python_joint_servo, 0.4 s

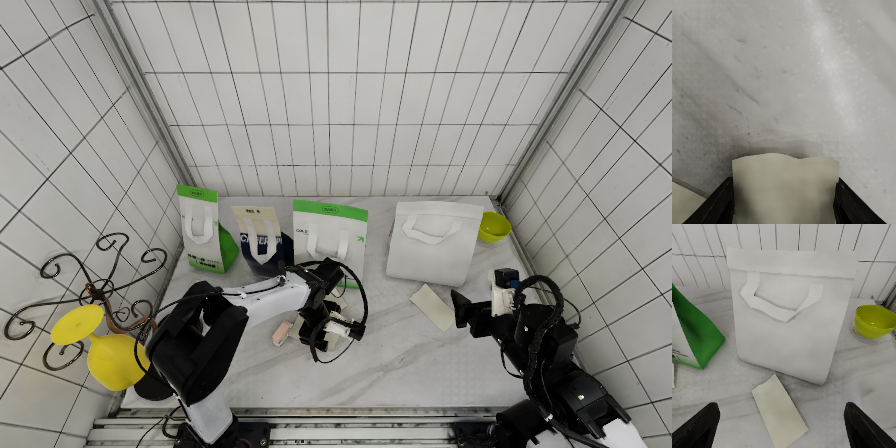R joints 19 28 26 -20 11 4, 249 -246 213, 92 14 -38, 15 -99 0, 89. L joints -36 103 61 -46 16 73, 221 79 28, -14 -25 -96, -93 36 4, 63. Camera -50 59 803, 64 0 -77, 0 -100 0
right.servo_j([0.337, 0.483, 0.460, -0.357, 0.187, 0.076])
right.gripper.move(0.089)
left.servo_j([-0.634, 1.802, 1.066, -0.795, 0.278, 1.266])
left.gripper.move(0.063)

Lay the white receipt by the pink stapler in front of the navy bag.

left.servo_j([-0.468, 1.676, 1.162, -0.944, 0.289, 1.226])
left.gripper.move(0.059)
